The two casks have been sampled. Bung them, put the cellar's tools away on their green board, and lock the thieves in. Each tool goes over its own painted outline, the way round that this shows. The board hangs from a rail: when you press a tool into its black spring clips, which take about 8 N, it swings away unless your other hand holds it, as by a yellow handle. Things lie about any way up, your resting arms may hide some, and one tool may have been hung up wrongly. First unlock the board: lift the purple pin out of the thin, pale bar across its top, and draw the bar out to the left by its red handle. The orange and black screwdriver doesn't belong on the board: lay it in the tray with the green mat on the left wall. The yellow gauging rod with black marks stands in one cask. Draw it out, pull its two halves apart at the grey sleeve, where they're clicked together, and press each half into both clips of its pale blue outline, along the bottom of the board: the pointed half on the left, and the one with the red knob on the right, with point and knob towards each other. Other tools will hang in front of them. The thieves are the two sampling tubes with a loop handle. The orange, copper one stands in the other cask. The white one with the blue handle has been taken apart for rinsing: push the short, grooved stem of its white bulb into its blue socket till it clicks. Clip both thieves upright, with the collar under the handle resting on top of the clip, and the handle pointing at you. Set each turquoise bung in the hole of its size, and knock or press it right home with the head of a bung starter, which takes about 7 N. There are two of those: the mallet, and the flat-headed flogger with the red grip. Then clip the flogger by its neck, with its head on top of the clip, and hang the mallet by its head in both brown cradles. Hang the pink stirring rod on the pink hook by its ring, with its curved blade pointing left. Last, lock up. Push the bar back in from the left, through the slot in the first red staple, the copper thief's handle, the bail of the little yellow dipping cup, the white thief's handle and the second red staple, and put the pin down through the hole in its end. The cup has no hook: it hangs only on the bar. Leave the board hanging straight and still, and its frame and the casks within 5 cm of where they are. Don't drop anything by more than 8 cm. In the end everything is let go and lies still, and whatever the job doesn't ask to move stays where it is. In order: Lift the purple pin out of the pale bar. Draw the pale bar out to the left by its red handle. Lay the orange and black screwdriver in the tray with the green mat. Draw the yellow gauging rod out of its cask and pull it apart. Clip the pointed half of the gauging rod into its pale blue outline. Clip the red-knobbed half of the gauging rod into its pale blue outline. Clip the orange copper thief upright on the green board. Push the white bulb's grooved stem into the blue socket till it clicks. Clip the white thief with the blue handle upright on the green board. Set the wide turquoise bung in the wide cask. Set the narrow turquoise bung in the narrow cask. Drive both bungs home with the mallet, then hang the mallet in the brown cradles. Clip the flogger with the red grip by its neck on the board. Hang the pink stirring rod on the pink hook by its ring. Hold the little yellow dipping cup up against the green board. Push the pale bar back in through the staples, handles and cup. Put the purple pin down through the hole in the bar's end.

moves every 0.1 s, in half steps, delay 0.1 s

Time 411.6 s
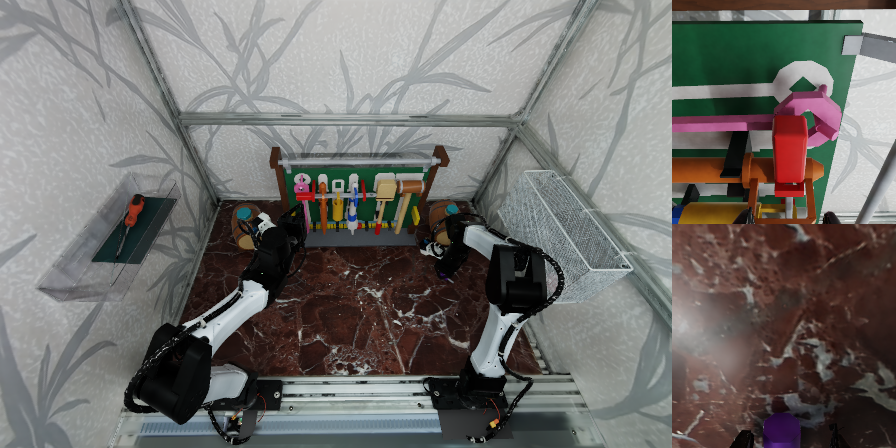C550 R597715375501600501570498571035 L476642385519499598500400499031

R502512492
R502512490
R502512490
R500510492499498496467
R499504496500498498467
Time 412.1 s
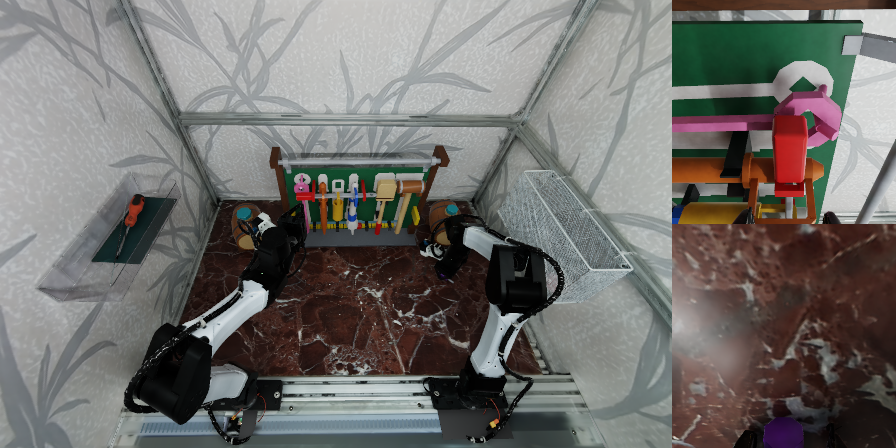C550 R597716374502600501570498571015 L476642385519499598500400499031

R500502500500498498486
R500502500500500500486
R500502500500500500487
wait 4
R501462513508500500490
R502422525515500499490
R501378533528500504490
R499338541539498509490
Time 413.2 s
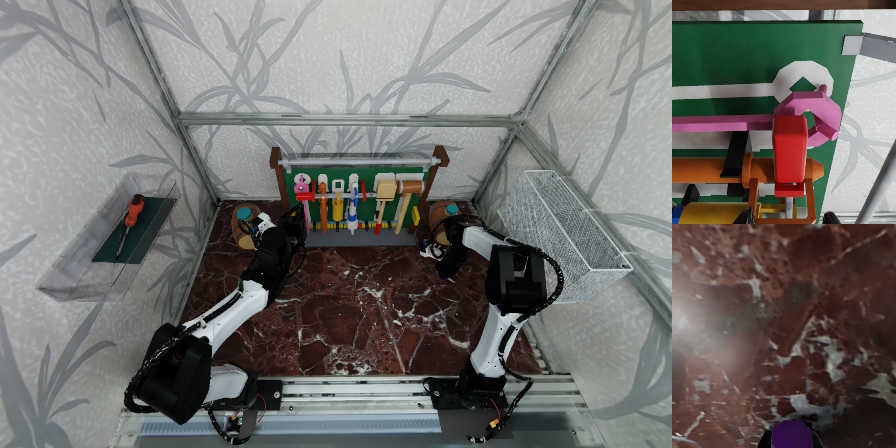C550 R598712375503600503570496572015 L476642385519499598500400499031

R487356530545498520490
R471396518544496531490
R457422509540494540490
R445428508537494543490
R432408519543492547490
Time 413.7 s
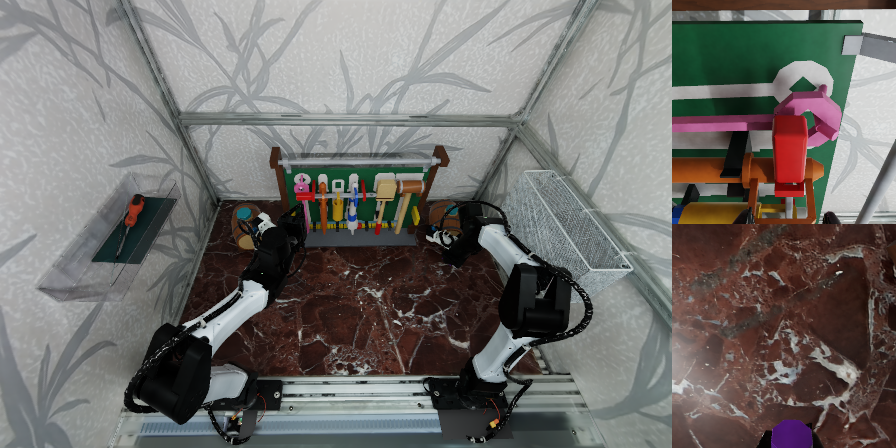C550 R594695377492597523569489571015 L476642385519499598500400499031

R422390525547492548490
R417380524548494550490
R411378523548494552490
R405376519546494551490
R399372518545492553490
